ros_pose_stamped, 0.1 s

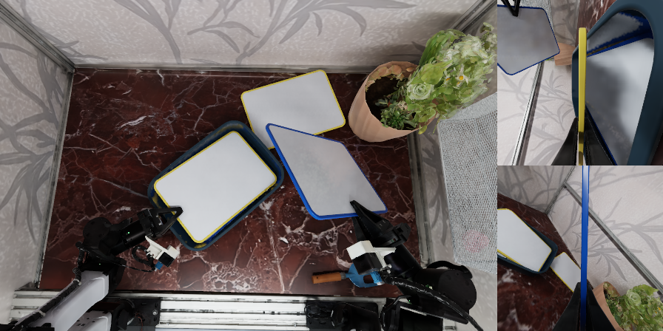R 281 -247 291, 81 57 -9, 47 -56 68, 5. L 273 153 95, 49 -84 -22, -17 16 -97, 6. Camera 252 -37 828, 20 0 -98, 2 -100 0
right_pose: {position: {x: 0.2813, y: -0.2470, z: 0.2912}, orientation: {x: 0.574, y: 0.466, z: 0.672, w: 0.047}}
right_gripper: {position: 0.0054}
left_pose: {position: {x: 0.2725, y: 0.1528, z: 0.0946}, orientation: {x: -0.229, y: 0.748, z: -0.607, w: 0.140}}
left_gripper: {position: 0.0057}

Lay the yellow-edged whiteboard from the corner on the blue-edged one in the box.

right_pose: {position: {x: 0.2813, y: -0.2469, z: 0.2909}, orientation: {x: 0.575, y: 0.466, z: 0.672, w: 0.046}}
right_gripper: {position: 0.0000}
left_pose: {position: {x: 0.2698, y: 0.1533, z: 0.0916}, orientation: {x: -0.269, y: 0.776, z: -0.553, w: 0.141}}
left_gripper: {position: 0.0207}
